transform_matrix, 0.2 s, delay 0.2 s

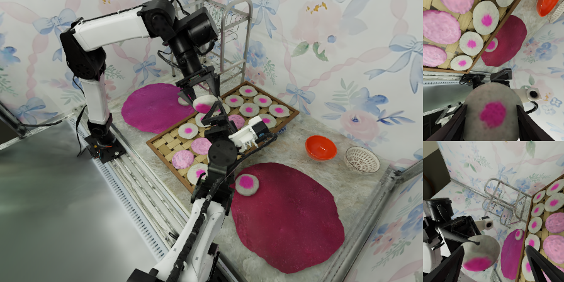R 274 -101 276, 71 70 12, 39 -23 -89, 92. L 262 -43 290, -5 -67 -74, 61 -61 50, 67. Camera -20 -375 672, 41 46 -79, 74 -67 0
right matrix: 0.592 0.386 0.707 0.274 -0.679 -0.235 0.696 -0.101 0.435 -0.892 0.123 0.276; gripper: 0.092
left matrix: 0.787 0.615 -0.050 0.262 0.431 -0.606 -0.669 -0.043 -0.441 0.505 -0.742 0.290; gripper: 0.067

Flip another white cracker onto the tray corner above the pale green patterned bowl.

right matrix: 0.466 0.365 0.806 0.279 -0.770 -0.281 0.572 -0.152 0.435 -0.888 0.151 0.268; gripper: 0.093
left matrix: 0.874 0.387 0.294 0.202 0.482 -0.774 -0.411 -0.013 0.069 0.501 -0.863 0.245; gripper: 0.054
